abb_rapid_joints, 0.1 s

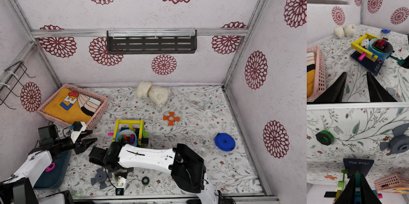R joints 73 117 98 -66 17 -107, 166 74 105, 30 -2 -95, 2 100 -1, 9. L joints 15 69 31 -12 60 45, 286 233 156, 54 -76 -37, -81 -58 0, 45. Camera -136 -55 900, 65 -1 -76, -2 -100 0
T_ROB_R: MoveAbsJ [72.5,117.3,97.7,-66.3,16.5,-106.6], vmax, fine, tool0;
T_ROB_R: g_MoveTo 9.5;
T_ROB_L: MoveAbsJ [15.2,69.5,31.4,-11.9,60.2,45.2], vmax, fine, tool0;
T_ROB_L: g_MoveTo 44.9;

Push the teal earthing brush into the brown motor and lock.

T_ROB_R: MoveAbsJ [71.1,117.8,98.3,-66.1,17.1,-107.9], vmax, fine, tool0;
T_ROB_R: g_MoveTo 0.0;
T_ROB_L: g_MoveTo 45.4;
